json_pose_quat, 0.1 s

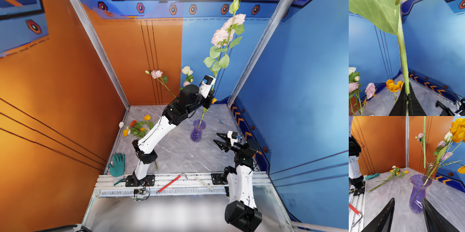R 198 -219 252, 57 82 -1, 82 -57 1, 55. L 309 -143 536, 61 -79 0, -79 -61 -2, 4. Camera -133 59 878, 64 -1 -77, -2 -100 -1
{"right": {"position": [0.198, -0.219, 0.252], "rotation": [0.323, -0.631, -0.331, -0.623], "gripper": 0.055}, "left": {"position": [0.309, -0.143, 0.536], "rotation": [0.306, 0.631, -0.321, 0.637], "gripper": 0.004}}

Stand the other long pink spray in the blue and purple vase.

{"right": {"rotation": [0.323, -0.630, -0.332, -0.623]}, "left": {"position": [0.310, -0.145, 0.529], "rotation": [0.301, 0.637, -0.323, 0.632], "gripper": 0.000}}
